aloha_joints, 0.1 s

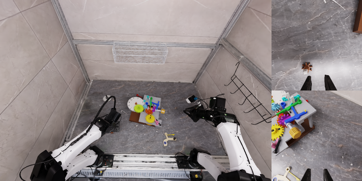R joints -12 56 52 -51 -34 -39, 259 -264 222, 59 45 -67, 61 -79 1, 20. L joints -32 56 35 -47 -11 -29, 196 217 95, 40 -4 -92, -4 -100 3, 21. Camera -119 83 849, 65 -1 -76, 1 -100 3
[-0.551, 0.977, 0.604, -0.828, -0.184, -0.501, 0.22, -0.203, 0.979, 0.910, -0.887, -0.588, -0.681, 0.21]

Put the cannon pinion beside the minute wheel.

[-0.532, 0.908, 0.526, -0.787, -0.227, -0.577, 0.22, -0.203, 0.979, 0.910, -0.887, -0.588, -0.681, 0.21]
